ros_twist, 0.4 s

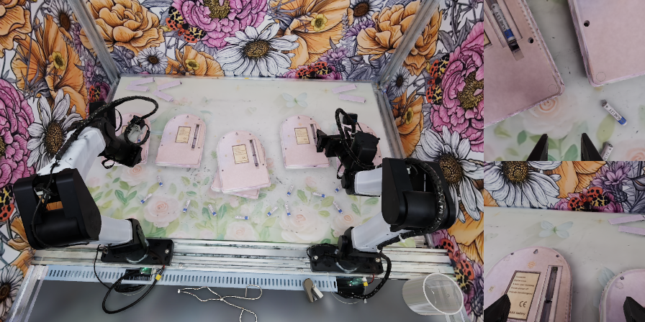R 388 -288 115, 94 19 -30, 18 -98 -5, 93. L 268 353 100, 28 -4 -96, -32 -95 -5, 27. Camera -167 -12 842, 51 2 -86, 4 -100 0

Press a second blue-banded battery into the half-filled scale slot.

right_twist: {linear: {x: 0.000, y: 0.000, z: 0.000}, angular: {x: 0.00, y: 0.00, z: 0.00}}
right_gripper: {position: 0.093}
left_twist: {linear: {x: -0.104, y: -0.032, z: -0.022}, angular: {x: 0.03, y: 0.14, z: -0.30}}
left_gripper: {position: 0.028}
